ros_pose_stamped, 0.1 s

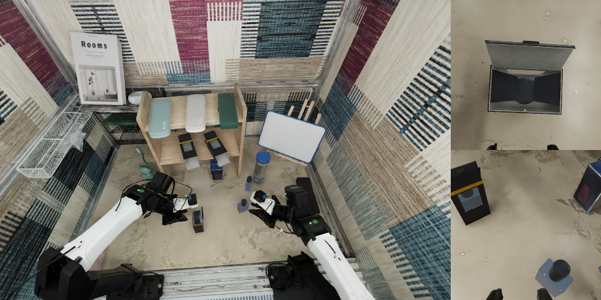R 209 -154 191, 42 75 -51, 88 -47 5, 23. L 216 119 144, 3 -50 -87, -99 -13 4, 31. Camera -83 -31 900, 64 -4 -77, -6 -100 0
right_pose: {position: {x: 0.2087, y: -0.1537, z: 0.1906}, orientation: {x: -0.739, y: -0.459, z: -0.432, w: 0.236}}
right_gripper: {position: 0.0232}
left_pose: {position: {x: 0.2165, y: 0.1186, z: 0.1435}, orientation: {x: 0.730, y: -0.633, z: 0.179, w: 0.186}}
left_gripper: {position: 0.0315}

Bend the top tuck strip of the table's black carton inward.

right_pose: {position: {x: 0.2241, y: -0.0875, z: 0.1829}, orientation: {x: -0.694, y: -0.530, z: -0.418, w: 0.250}}
right_gripper: {position: 0.0224}
left_pose: {position: {x: 0.2272, y: 0.1337, z: 0.1461}, orientation: {x: 0.655, y: -0.619, z: 0.336, w: 0.273}}
left_gripper: {position: 0.0311}
